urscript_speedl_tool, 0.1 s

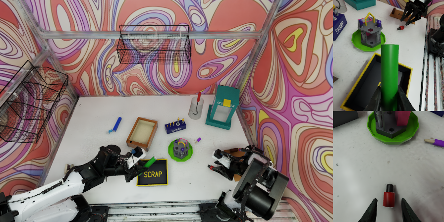R 251 824 323, -62 70 34, 49 1 87, 36. L -96 740 287, 82 52 25, 38 -16 -91, 20. Camera 874, 0 77 64, 100 0 0

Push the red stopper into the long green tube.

speedl(in_tool([-0.033, -0.009, 0.035, -0.08, 0.01, 0.09]), a=5) # right
rq_move(153) # right
speedl(in_tool([0.000, 0.000, 0.000, 0.00, 0.00, 0.00]), a=5) # left
rq_move(255) # left
